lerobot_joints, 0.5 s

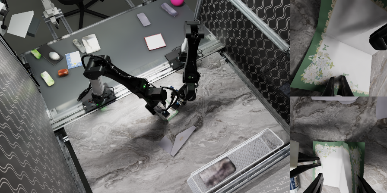R joints 47 93 57 -27 0 37, 259 -31 68, 32 33 -89, 21 -94 -27, 53. L joints -31 98 41 -6 33 15, 244 52 12, 4 -65 -76, -82 -45 34, 12. Camera 729 -393 1390, -40 22 -89, 49 87 0
{"right_j1.pos": 47.3, "right_j2.pos": 92.9, "right_j3.pos": 56.5, "right_j4.pos": -26.7, "right_j5.pos": 0.4, "right_j6.pos": 37.1, "right_grip.pos": 58, "left_j1.pos": -31.4, "left_j2.pos": 98.3, "left_j3.pos": 41.1, "left_j4.pos": -5.8, "left_j5.pos": 33.0, "left_j6.pos": 15.3, "left_grip.pos": 13}

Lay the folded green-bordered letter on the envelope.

{"right_j1.pos": 46.3, "right_j2.pos": 91.4, "right_j3.pos": 54.7, "right_j4.pos": -26.5, "right_j5.pos": 0.1, "right_j6.pos": 36.3, "right_grip.pos": 44, "left_j1.pos": -32.5, "left_j2.pos": 95.9, "left_j3.pos": 44.6, "left_j4.pos": -13.1, "left_j5.pos": 30.2, "left_j6.pos": 14.1, "left_grip.pos": 12}
